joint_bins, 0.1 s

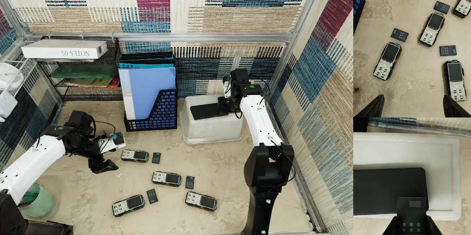R joints 6 121 121 -58 -3 -5, 526 -243 203, 51 11 -85, 20 -98 -1, 34. L joints -7 79 63 -56 30 59, 277 184 163, 18 -53 -83, -94 -34 1, 74. Camera -101 -67 879, 64 3 -77, 6 -100 1

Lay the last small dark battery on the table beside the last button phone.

129 114 110 134 130 131 78 128 128 128 128 128 128 215
